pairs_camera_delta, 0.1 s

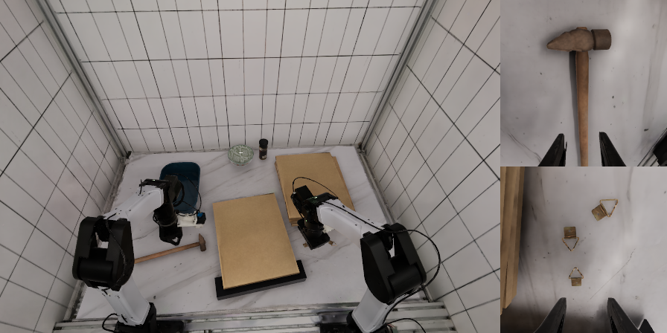R 215 258 907, 13 60 79, 38 70 -60, 42. L -256 248 895, 4 75 66, 28 62 -73, 31. Camera 919, 0 -65 -76

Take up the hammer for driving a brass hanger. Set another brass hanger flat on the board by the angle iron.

R: position x=-2 y=+0 z=+4 rotation rx=+0.2 ry=-0.4 rz=+0.1 grip=-1 | L: position x=+0 y=+3 z=+3 rotation rx=+0.0 ry=+0.1 rz=+0.1 grip=+1
